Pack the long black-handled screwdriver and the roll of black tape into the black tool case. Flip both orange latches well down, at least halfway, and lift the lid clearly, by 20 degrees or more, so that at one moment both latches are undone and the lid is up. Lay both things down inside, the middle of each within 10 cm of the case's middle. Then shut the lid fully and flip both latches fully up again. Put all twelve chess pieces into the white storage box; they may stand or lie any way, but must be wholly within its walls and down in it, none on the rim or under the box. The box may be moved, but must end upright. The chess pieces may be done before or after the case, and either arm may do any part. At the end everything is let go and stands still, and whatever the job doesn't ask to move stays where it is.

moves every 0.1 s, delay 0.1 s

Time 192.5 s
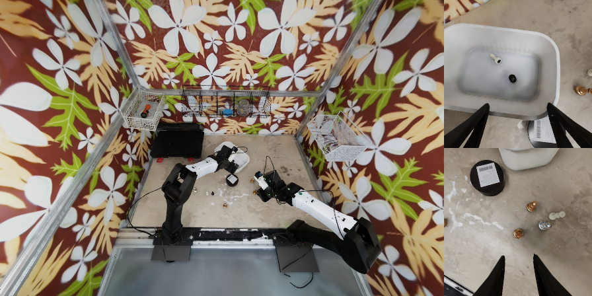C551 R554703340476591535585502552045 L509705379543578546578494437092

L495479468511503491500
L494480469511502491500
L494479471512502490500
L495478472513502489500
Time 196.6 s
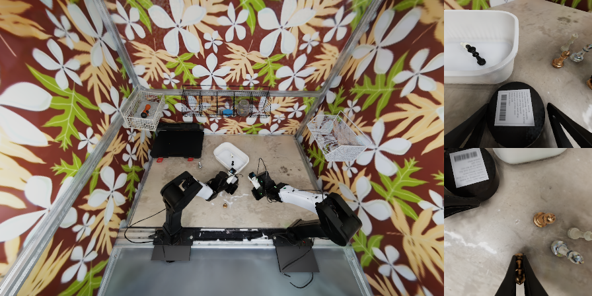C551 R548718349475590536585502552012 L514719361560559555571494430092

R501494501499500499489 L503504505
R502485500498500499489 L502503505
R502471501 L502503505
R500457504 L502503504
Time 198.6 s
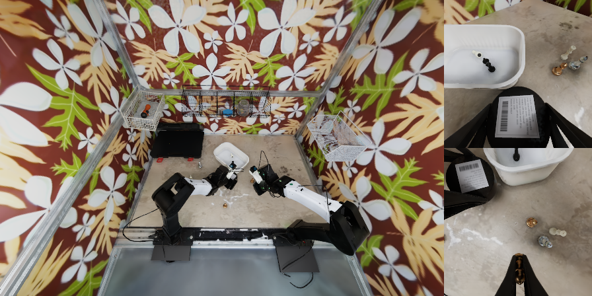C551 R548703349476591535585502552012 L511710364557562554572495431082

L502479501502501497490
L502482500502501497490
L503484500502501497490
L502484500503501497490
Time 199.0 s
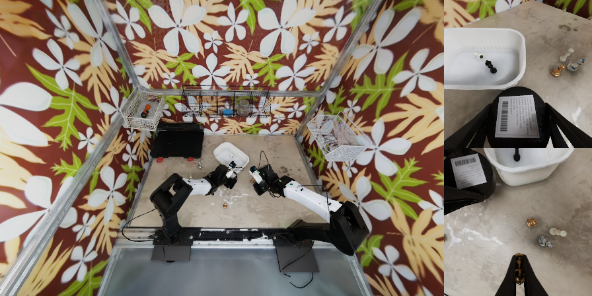C551 R548703349476591535585502552012 L511709364557562554572495431082

L503484501503501497490
L503483501503501497490
L503485501503501498490
L502490500
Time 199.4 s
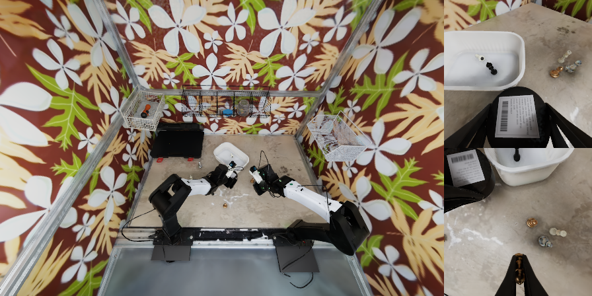C551 R548703349476591535585502552012 L512705364558560555572495430082

L501496500
hold
L500502499
hold
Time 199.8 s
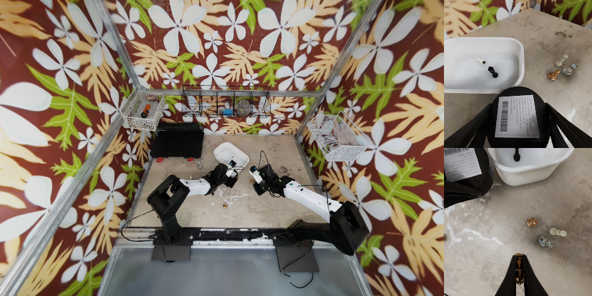C551 R548703349476591535585502552012 L512705364558559556571495430082

R494493509 L489496504499497500490
R489486517 L478491508499494500490
R483483526 L466488513500491500490
R481489527497500498490 L460488514500489500490
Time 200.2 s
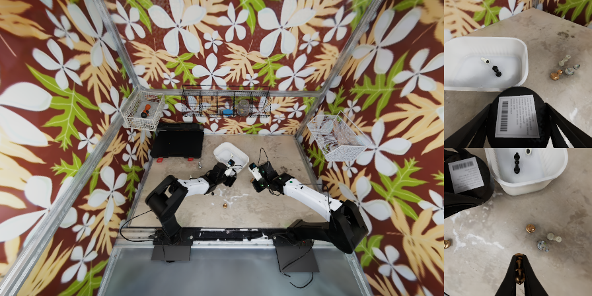C551 R544697355474589538585502552012 L507701367556558558574495433082

R481498526494500496490 L457497512499488500490
R481502526494500496490 L455506509497488502490
R482506526494500496490 L454513509496487502490
R482509526494500496490 L454512510496487502490
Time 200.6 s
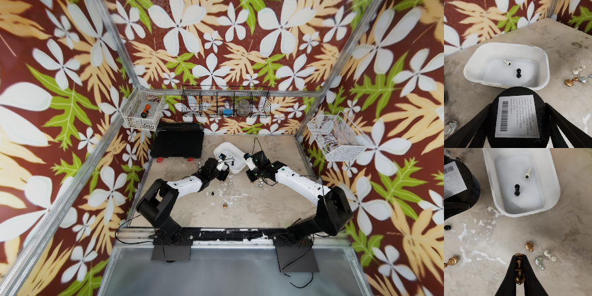C551 R537693367475589537585502552012 L494697372549557566582495443082

R481511527494500496490 L454511510497487501490
R480512528495500496490 L454510510497488501490
R480512528495500496490 L455510509497488501490
R480513527495500496490 L456510509497488500490
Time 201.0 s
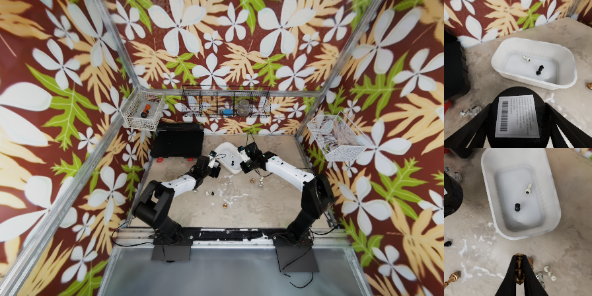C551 R530692379475590536585502552012 L480698377539557572589495455082

R480513527494500496490 L458510508497489500490
R480515527494500496490 L458510508497489500490
R480516526494500496490 L458510508497489500490
R481518525493500495490 L458510508498489500490
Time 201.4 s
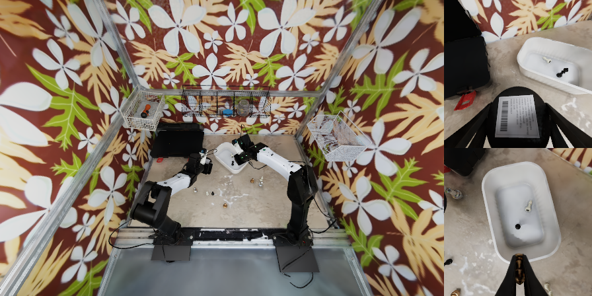C551 R522692392475590536585502552012 L466698381530558576594495467082

R481520524493500495490 L459509509498489500490
R481522523493500495490 L459509510498490500490
R483531519492500495490 L460510511498489500490
R485539517492500494490 L460510513498489500490
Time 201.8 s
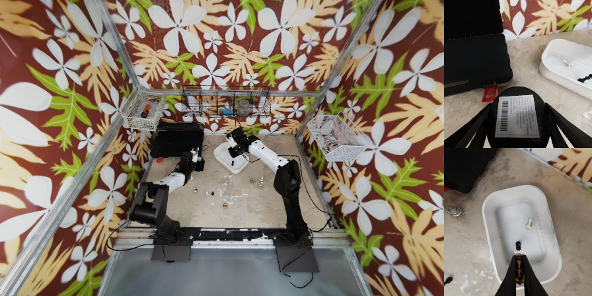C551 R514692404475590536585502552012 L452698384520558579598495479082

R489551510492500494490 L461510516498489500490
R493558504492500495490 L460509517498489500490
R496557499493500495490 L460509518499489500490
R495552501496500497490 L460510518499489500490
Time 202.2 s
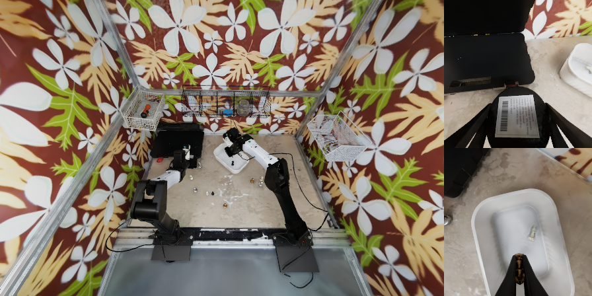C551 R511704408478592532585502552012 L438699389509558581600495493082

R496540500497500497490 L467513525498491500490
R497533498497500497490 L473513533499492500490
R498527497497500497529 L483512540499495500490
R498524496497500498529 L488514541499497500490
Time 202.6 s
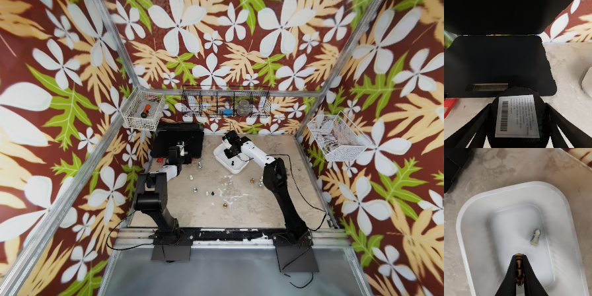C551 R510707409478592532585502552018 L431700398504558581600495499082

R499523495497500497522 L492514541
R499524494496500497500 L494517540498498499490
R501512492496498497500 L495519539497498499490
R501497491497497498500 L496521539496498499490
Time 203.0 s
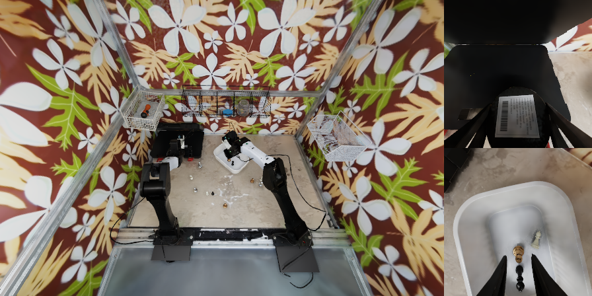C551 R510710409478592531585502552039 L430700413503556582600495499082

R503476490498495499507 L497523538496498499490
R503462490499494500507 L497525537496498499490
R502454487501493501500 L498529530495498499490
R502453483501493501500 L499531525495498499490
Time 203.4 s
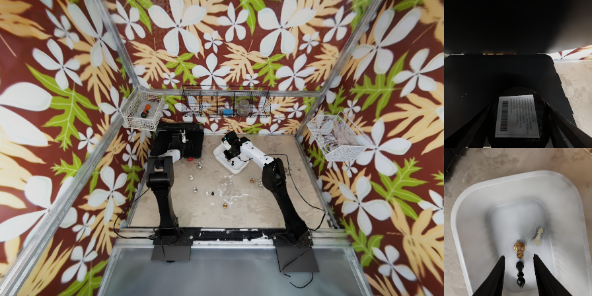C551 R510707407479594528583502556046 L429704427503557582600495499082

R503461474501493501500 L499530519496498499490
R501467467502493502500 L500527516498498499490
R499473462502492503500 L500525514
R495475466504492504500 L500526513
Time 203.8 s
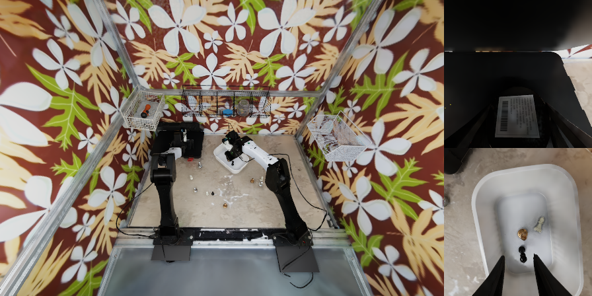C551 R512704397480595524580502560046 L428709431503559581600495499082

R493476470505492505500 L500522509
R493477471506492506500 L501518505
R494477471506492506500 L501513503500498499514
R494477471506492506500 L501512503500498499512
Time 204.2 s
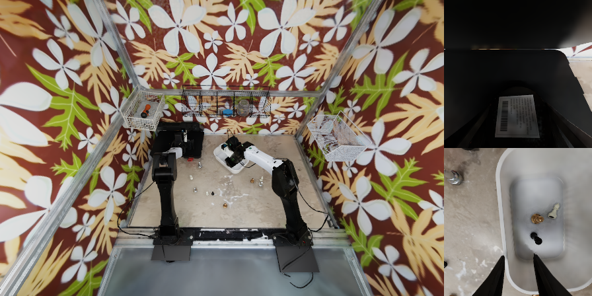C551 R511704385477595522575502566046 L428711433503559580600495499087

R493477472506493506500 L500512503500498499511
R493478471506493506500 L500513502
R494480469505493506500 L500505495500498499500
R494480469505493505500 L500495488502499500500
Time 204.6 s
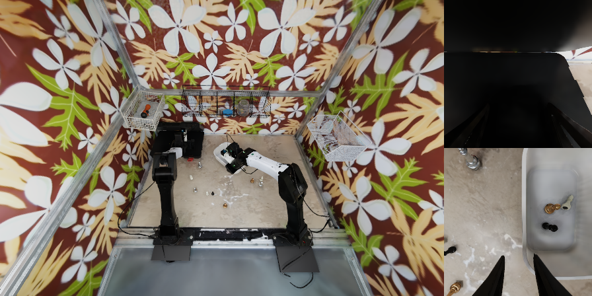C551 R510704375475594522571502570046 L428712434503558581600494500092

R494481470505493505500 L500486477504499500500
R495481470505493505500 L501478468505499500500
R496483469504493505500 L501465464508500500500
R497483469504493505500 L500460463510500500500
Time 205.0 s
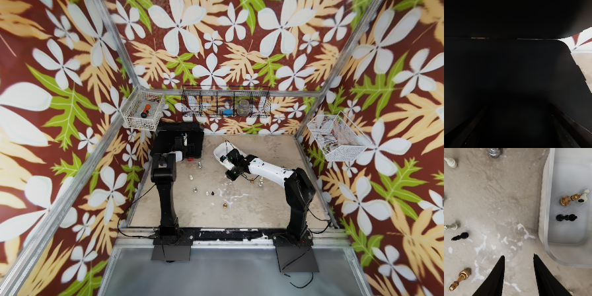C551 R509703364472594521566502575046 L429713425503558581600494501092

R496484469504493505500 L500466460510500500500
R496485468504493505500 L501473458509500500500
R496485468503494505500 L501477458509500500500
R497486468503494505500 L500476458510500501500
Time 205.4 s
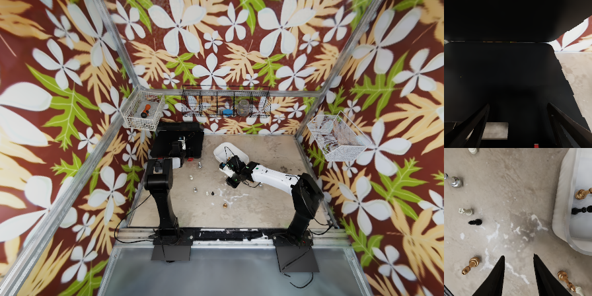C551 R508703353470593520560502580046 L429707411503553584600494500092

R497486469503495505500 L498470461511500501500
R498488468503495505500 L497465463512500501500
R498489469503495505500 L494455478512500501500
R498490469503496504500 L492449489512500501500
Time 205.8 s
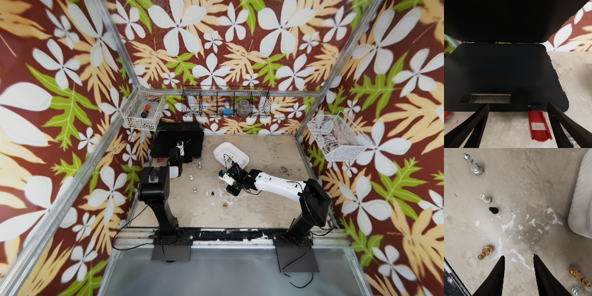C551 R508703341467593518553503584046 L429700399502546589600494501092

R498491470503496504500 L491447500510500500460
R498491471503496504500 L492452502507501500460
R499491481503498504500 L494465502504501500460
R500490486503499504500 L496470500503501500460
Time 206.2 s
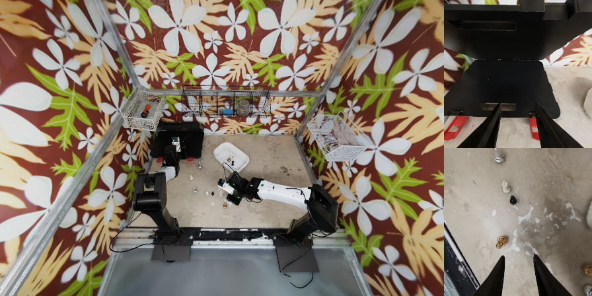C551 R507704330465592516547503588046 L427685402501535594600494501034

R499491489503500504500 L497475498502501500460
R500492487502500504500 L496475498502501500476
R499491488502500504500 L496473499503501501494
R500491491502500504500 L496475498503501501500
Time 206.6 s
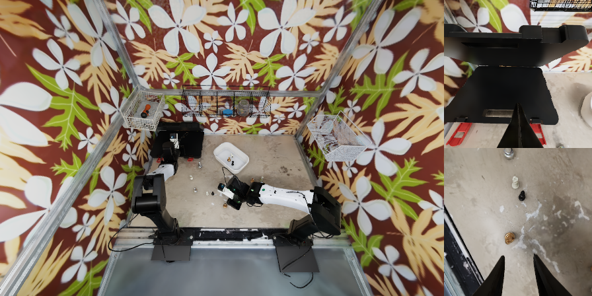C551 R506705326464592515546503589046 L426680403501534594600494501000

R500490493502500504500 L497479497
R500490494502500504500 L497482496502501500500
R500491494502500503500 L497482496
R500491494502500503500 L498481497
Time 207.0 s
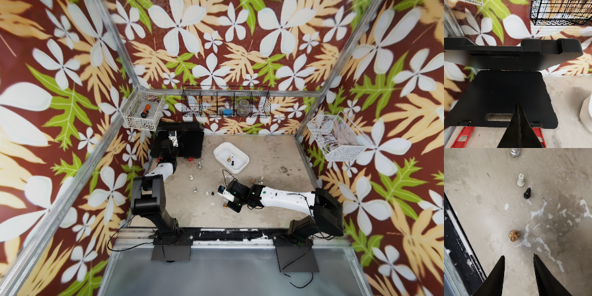C551 R506705324463592515544503590046 L425677403501532595600494501000

R500491494502500503500 L498480497502501501500
R500491496502501503500 L498481497
R500490498502501503500 L498485495
R500490500502501504500 L498488495
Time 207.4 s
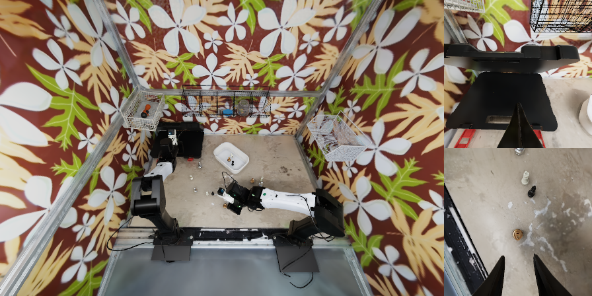C551 R506705322463592515543503590046 L425674404501531595600494501000

R501490501502501503500 L499489494
R501490500502501503500 L499489495
R500489501502501503500 L499489495
R500491500502501503500 L499489495
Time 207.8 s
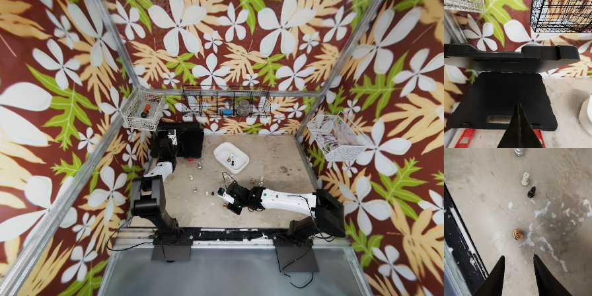C551 R506704322462591516544503590046 L425674404501531595600494501000

R501496500 L499490496
L500494497
hold
L500502500
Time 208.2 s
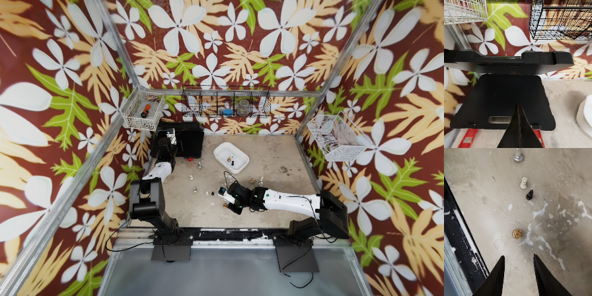C551 R507703322461590517544502590046 L425671403502530595600494500000

L500502500
hold
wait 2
R493512503 L499492510
R487523505 L499484519501500500500
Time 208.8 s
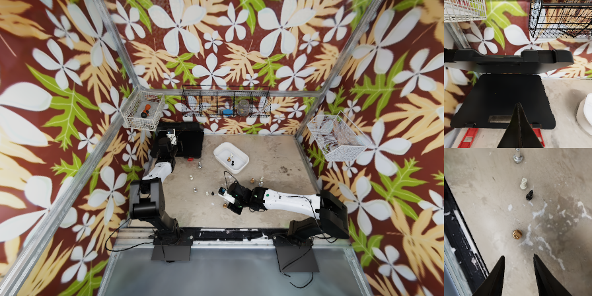C551 R506703322460590517544502590046 L425671403502530595600495500000

R481536508 L499478529
R479544509 L500484533
R480538509 L500493534496500499500
R481529509 L502497534495500499500
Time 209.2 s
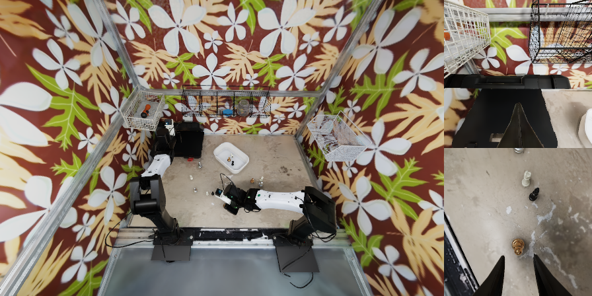C551 R501715324462591516544502590046 L423657413502523597600496499000

R486516507501500502460 L503501535495500499500
R491508504500500501460 L503505537494500499500
R496504503500500501475 L503515538494500498500
R497504502500500500489 L504524539494500498500
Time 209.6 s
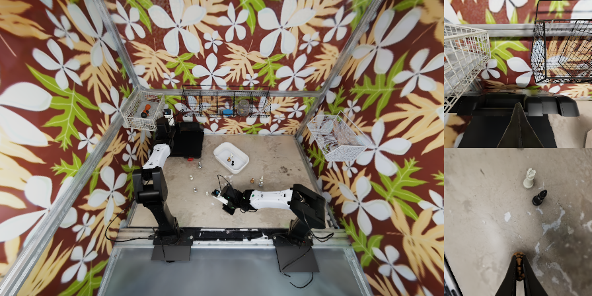C551 R498718325460590517544502590012 L422650426501522598600496499000

R499494503500500500489 L506537526492500498500
R502485503499500499489 L506543514490500498500
R504471505 L506546497489500498500
R504457506 L506545488489500499500
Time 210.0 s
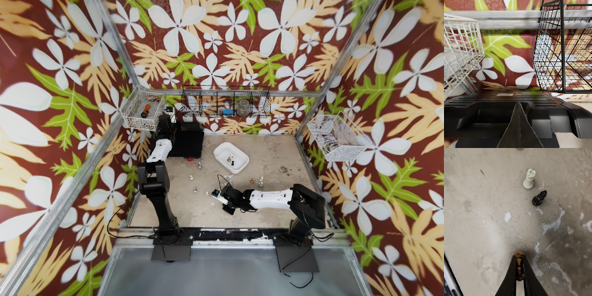C551 R499717325462591517544502590012 L422656431502527596600496499000

R503455506 L506552479487500499500
R505462505 L506548472487499499500
R507481501 L505548469487499499500
R507492499498498497490 L505551470486500499500
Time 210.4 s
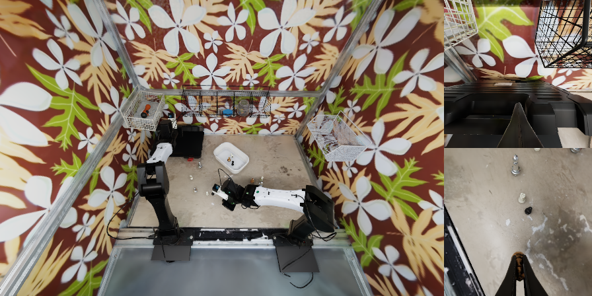C551 R498705327459590519545502589012 L423667424502537593600495500000

R505495499 L504553472486500499500
R502493501 L505554474486500500500
R500492501 L505555475486500500500
R499492502 L504554476486500500500
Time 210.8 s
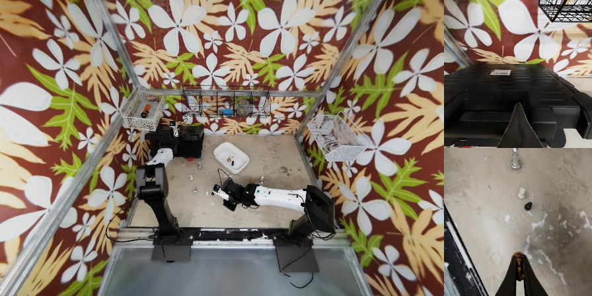C551 R500705327462591517545502589012 L423681416502548588600495501000

R499492502 L505551478488501500500
R499494501 L505550480489501499500
R499496500 L506549483492501499500
R499498500 L505547487494501499500
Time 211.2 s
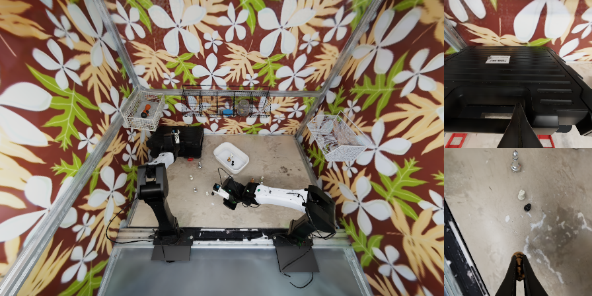C551 R500704327461591516544503590012 L423692411501556583600495502000

L505543491496501499500
L505542493496501499500
L505539495497501500500
L505537495497501500500
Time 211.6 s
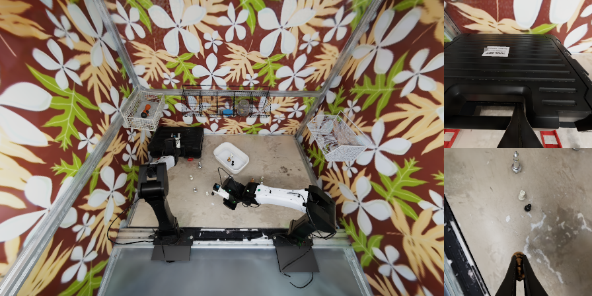C551 R500703327461591516543503590012 L423700409501558581600495503000

L506534496497501499500
L506532496497501499500
L506526497
L506522497
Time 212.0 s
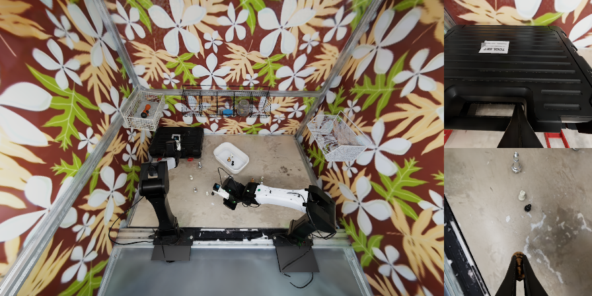C551 R500703327461591516543503590012 L423705408501560580600495503000

L505508492496502499500
L504496487494502499500
L495490480492502499500
L484483475492501499500
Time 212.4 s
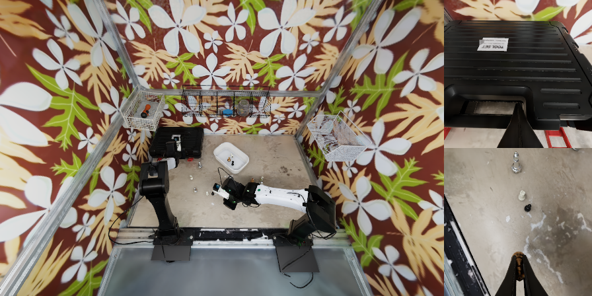C551 R500703327461591516543503590012 L422704405502563577600495502000

L472483473493500499500
L468491471492500499500
L470502469490502499500
L473507468489503499500
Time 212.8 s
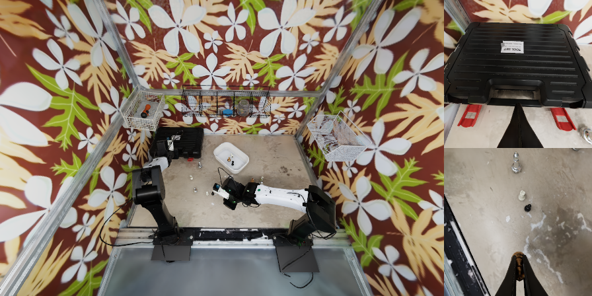C551 R500703327461591516543503590012 L411699399500566575600495505000

L474509469490504499500
L474508470491504499500
L474510471492504499500
L476513473492504499500
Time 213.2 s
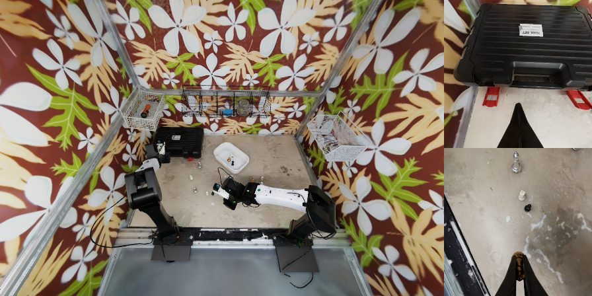C551 R500703327461591516543503590012 L399701390500572569600495506000

L487510481494504499500
L491512484494504499500
L493513486495504498500
L491515486495503498500
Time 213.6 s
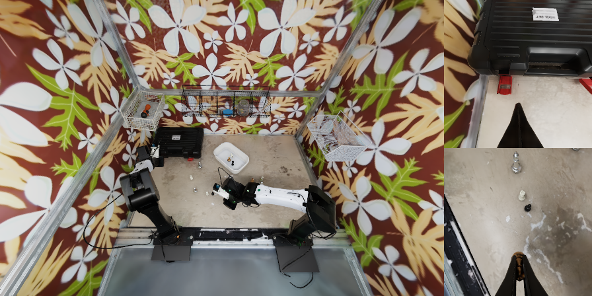C551 R500703327461591516543503590012 L393702385501575566600496504000

L491517487494502498500
L495518490494502498500
L498519491495502497500
L499521491495502497500
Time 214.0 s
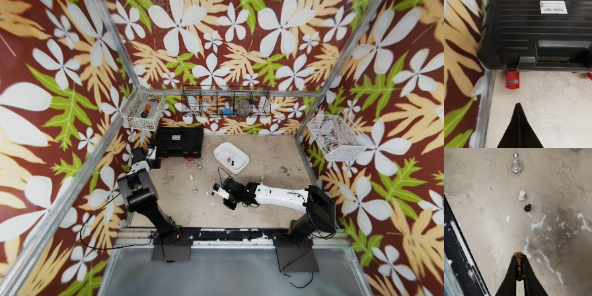C551 R500703327461591516543503590012 L389703382500576564600497504000

L499521491495501497500
L500522491494501496500
L500522491494501496500
L501521492494501496500
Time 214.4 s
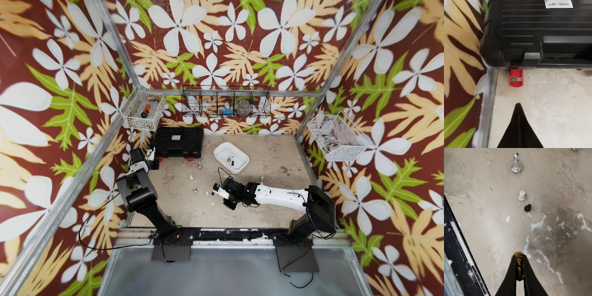C551 R500703327461591516543503590012 L387705381500577563600497504000

L503518494495501496500
L505516496496501496500
L505514496497501497500
L504514496497501497500
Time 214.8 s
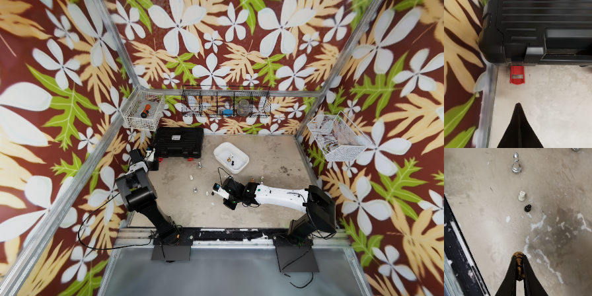C551 R500703327461591516543503590012 L386706380500578562600497503000

L504514496496501497500
L504513496497501497500
L503510497497500497500
L502504498
L502502498
